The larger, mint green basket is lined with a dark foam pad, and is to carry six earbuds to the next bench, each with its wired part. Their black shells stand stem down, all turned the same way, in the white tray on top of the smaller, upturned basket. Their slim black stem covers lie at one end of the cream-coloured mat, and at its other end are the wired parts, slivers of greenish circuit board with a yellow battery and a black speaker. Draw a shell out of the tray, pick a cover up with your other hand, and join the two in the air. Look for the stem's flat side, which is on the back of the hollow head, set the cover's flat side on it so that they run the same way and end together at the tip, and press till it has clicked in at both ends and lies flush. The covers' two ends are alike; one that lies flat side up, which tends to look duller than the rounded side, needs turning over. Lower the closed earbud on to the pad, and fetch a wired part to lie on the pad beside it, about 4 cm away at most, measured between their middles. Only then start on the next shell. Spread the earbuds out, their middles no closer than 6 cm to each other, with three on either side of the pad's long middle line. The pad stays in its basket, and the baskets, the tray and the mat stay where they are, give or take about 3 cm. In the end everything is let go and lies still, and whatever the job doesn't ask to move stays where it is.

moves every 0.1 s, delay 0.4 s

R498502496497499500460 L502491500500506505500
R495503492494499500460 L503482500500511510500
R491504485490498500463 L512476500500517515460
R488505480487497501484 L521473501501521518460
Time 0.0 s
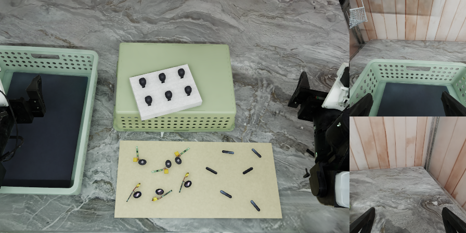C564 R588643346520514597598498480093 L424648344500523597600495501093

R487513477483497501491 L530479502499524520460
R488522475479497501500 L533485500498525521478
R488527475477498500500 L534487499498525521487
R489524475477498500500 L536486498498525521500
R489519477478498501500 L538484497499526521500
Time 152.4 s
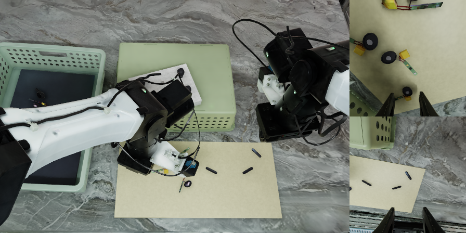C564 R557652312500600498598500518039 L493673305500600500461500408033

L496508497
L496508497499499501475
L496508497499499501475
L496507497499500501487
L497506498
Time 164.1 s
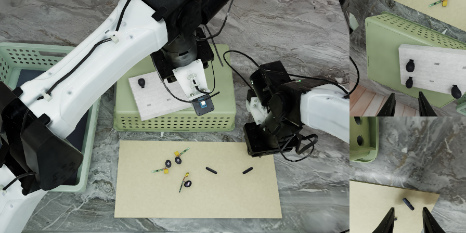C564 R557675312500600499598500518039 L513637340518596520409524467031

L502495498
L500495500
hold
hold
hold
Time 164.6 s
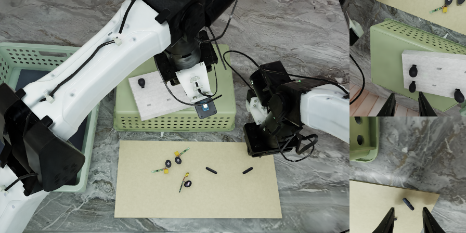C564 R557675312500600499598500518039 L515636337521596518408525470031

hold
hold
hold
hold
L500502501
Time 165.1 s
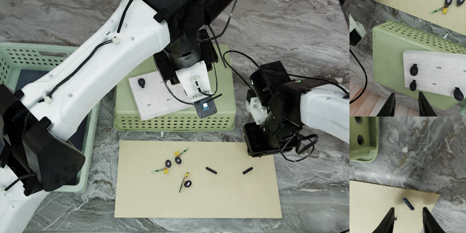C564 R557675312500600498598500518039 L515635337521596517408525470031

L500502501
L499508501499500501500
L499515501498500502500
L499521501497500504500
L499525501496500504500
L500525502496500504500
L500522502497500503500
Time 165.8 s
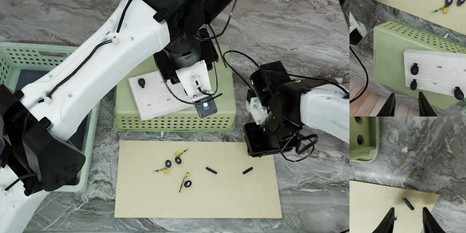C564 R557675312500600498598500518039 L515636337521596517408525470031

L499517501498500503500
L499513501
L499513501498500502500
L499516501498500503500
L499513501
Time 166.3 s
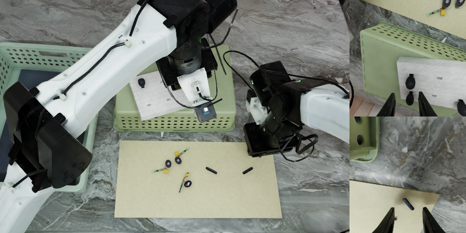C564 R557675312500600498598500518039 L515643337517598513407520469031

L499510501
L499508501499500501500
L499507501
L498507500
L498507501
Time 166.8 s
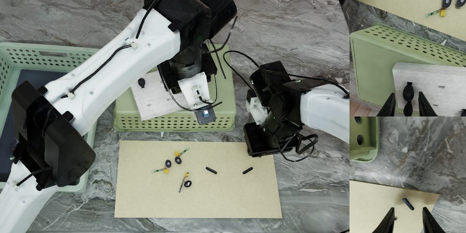C564 R557675312500600498598500518039 L515647337515598511407517469031

L498506501
L499506500
L499506500
L499506500
L499505500
L499503500
hold
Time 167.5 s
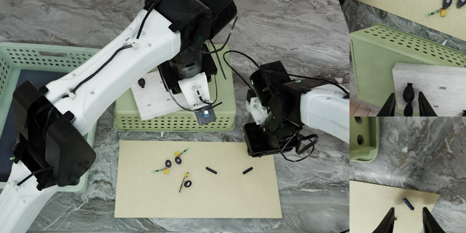C564 R557675312500600498598500518039 L515647337514598511407517469031

hold
hold
hold
hold
R500503501 L499499500501500501500
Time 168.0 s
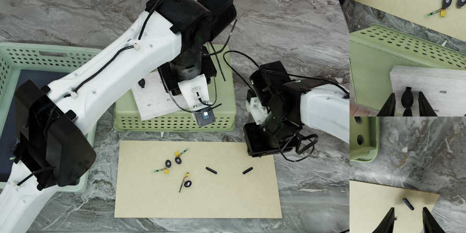C564 R557675312500600498598500518039 L515649337514599510406516469031

R501506502500502500500 L498499501
R501509502 L498499502
R500512503 L498499502
R499510504 L498498502
R498507505 L498499502
R498504505 L499498502
R498504505 L499498501
R498503505 L499498501
R498503505 L499498501
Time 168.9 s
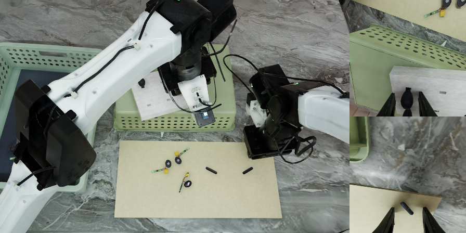C564 R557677312500600497598500518039 L515649337514599510406516469031

R498503504502501501466 L499498501501499501468
R498503505502501501466 L499498501501499501468
R499503504502501500484 L500499500500499500487
R499503502 L499499501500499500486
R500503501 L499500500500499500486
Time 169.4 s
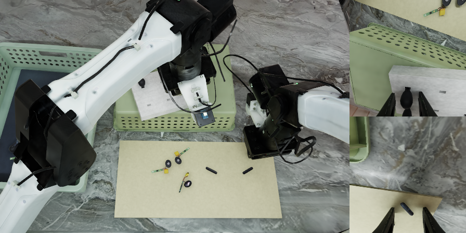C564 R557677312500600497598501518022 L515649338513599511406516469014

R500503501
R500503501500500500507 L500495500501500499490
R499503500 L500490500
R499503501 L500488500502500498490
R499503501 L500486500503500498490
R499503501 L500487500502500498490
R500503501 L499484500503500497490
R500503501 L499481500503500497490
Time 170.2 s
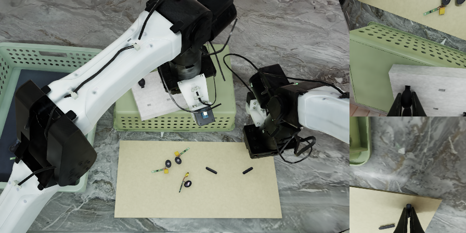C564 R557677312500600498598500517005 L515648338513598511406516469014

R499503501 L500478499504500496490
R499503501 L500478499504500496490
R500503501 L500479500504500496490
R500503501 L500480500503500497490
R499503501 L500482500503500497490
R499503501 L500483500503500497490
R499503501 L500486500502500497490
R500503501 L500487499502500497490
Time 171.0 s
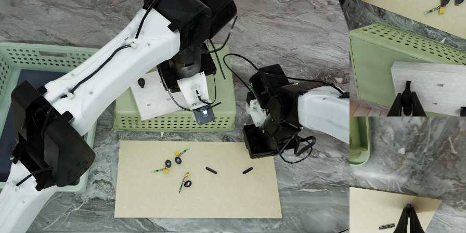C564 R557677312500600498598500517005 L515646338514598512406517469014

R500503501 L500490499
R500503500 L501495499
R499503501 L502500501
R499503501 L502503501
R500503501 L502503500
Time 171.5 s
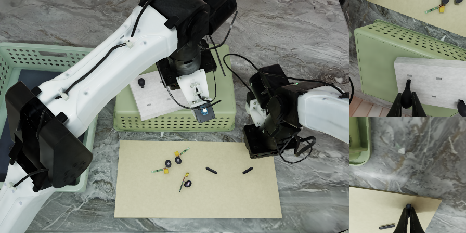C564 R557677312500600498598500517005 L514643338515598514407519470014

R500503501 L501503500
R499503501 L501504500
R499503500 L501503500
R499503501 L501503499
R500503501 L501503499
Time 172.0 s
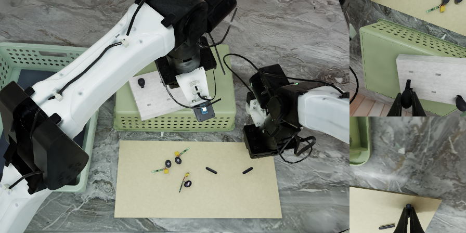C564 R557677312500600498598500517005 L515641338517597515407521470014

R500503501 L501503499
R499503501 L501503500
R499503501 L500503500
R500503501 L500503500
R499503501 L500503500
R499503501 L500503500
R499503501 L500503500
R500503501 L500503500
R500503500 L500503500
R499503500 L500502500
R499503501
R500503501
R500503501
R499503500
R500503501
R499498500499504501500 L500490499502500499490
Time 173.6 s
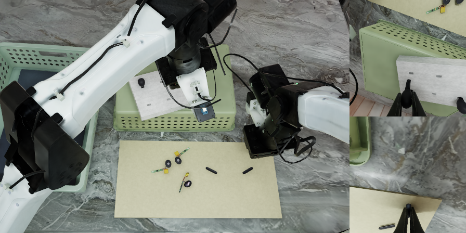C564 R557677312500600498599500517005 L515642338516598515407520470014

R499492500499508502500 L499480499504500497490
R498485500498512504500 L500480494503495492490
R496477501497515505500 L501481489501490488490
R492471500497517506500 L504481484500485482490
R488467500498517506500 L511478488501481477490
R486467497498518507500 L515481489501479474490
R485466495497518507500 L518483490501479473490
R485466495497519507500 L520485490500478473490
R484466494497518507500 L521484490500478472490
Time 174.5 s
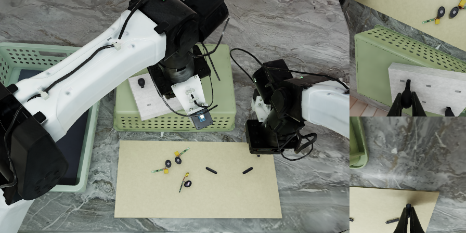C564 R556674312496600495600504503005 L512644333520597512411523461014

R483466493497518507500 L522482490500478472490
R482466493497518507500 L522481489500479472490
R482466493498518507500 L522480490500478471490
R483467493498518507500 L522480491500478471490
R484468494498518507500 L521480491500478471490
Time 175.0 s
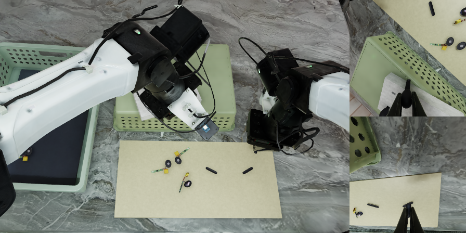C564 R552665311488599492597510478005 L513647325538591515433539436014

R485469495497518507500 L521478492500478471490
R485470496497518507500 L521477492500478471490
R485470495497517507500 L520476493500477470490
R485469494498517507500 L519476495501476470490
R485469494498517508500 L517476496501476471490
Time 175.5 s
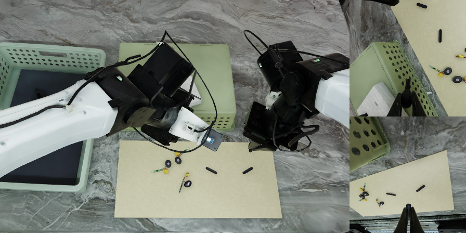C564 R547658309480598491589514457005 L516651317553582522462546420014

R485469495498518508500 L517474498502475471490
R485469496498518508500 L517472499502475470490
R485469496498518508500 L516471499502474470490
R485469495499517508500 L515471499502473469490
R484470494499517508500 L514470499502473469490
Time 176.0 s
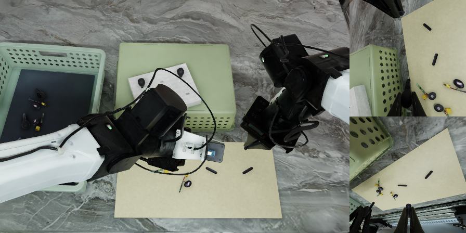C564 R543652308473596492577517438005 L519655309563571531493545411014

R484470494498517507500 L513470499502473468490
R482472493499515507500 L511470501502474469490
R480473492499512506500 L509473502501474470490
R478477490501508505500 L507477503501477474490
R477481490502505504500 L505479504501480477490
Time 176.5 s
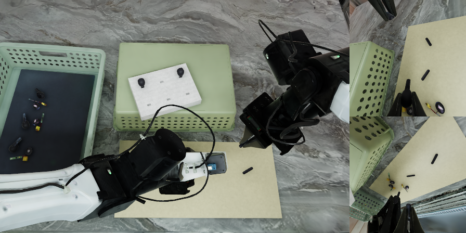C564 R540646307466594494562518424005 L522658303567560543522540411014

R480487494502503504500 L503478506502484481490
R485493498503503503500 L502478507502487483490
R491494501503502503500 L501479507503490487490
R494494500503501503500 L500481507503492489490
R496493500503501502500 L500483506503494491490
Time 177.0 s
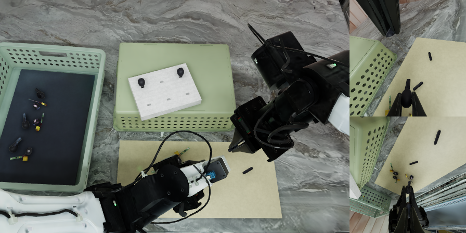C564 R532642302463593494553516417005 L525657299568546557549530418014

R497492500503500502500 L500484505503495492490
R497492499503500502500 L500485504503495493490
R497492499503500502500 L500487504503496494490
R496497499503500502500 L501489503502498495490
R495503500 L501492502502499497490
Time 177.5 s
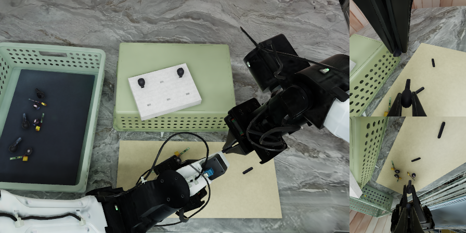C564 R531643303462592495551517416005 L525655300567542561555526421014

R495508500 L500495501
R495509501 L500497500
R495508502
R496509503
R496509502
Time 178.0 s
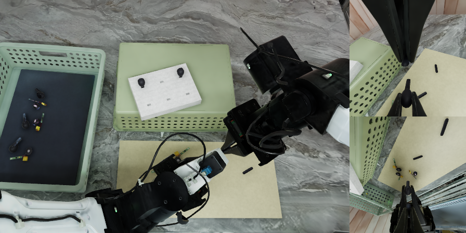C564 R529642302461592498551520416005 L525652301567537564559525424014

R496510502
R497508502
R498506503
R499504503
R499504502
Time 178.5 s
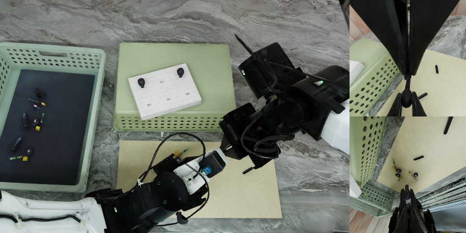C564 R528645302460592498551520416005 L525652301567537565560525424014

R500504502
R500504501
R500504501
R500503501
R500502501
